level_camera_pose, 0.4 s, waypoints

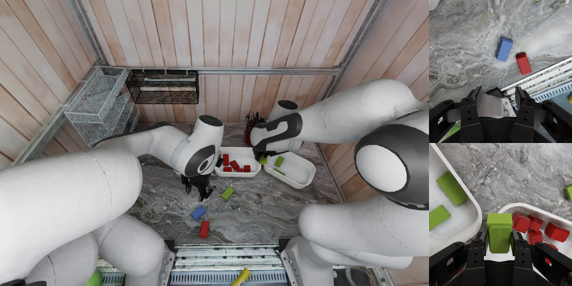R 231 750 524, -8 100 1, -93 -7 -35, 29. L -71 672 300, -19 95 -22, 85 5 -53, 47. Camera 879, 0 77 63, 100 0 0
R558688381492600501407493465029 L482668325481595478585505447047

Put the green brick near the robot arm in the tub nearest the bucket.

R583691392498600500402498482000 L484695325474594477569501427046
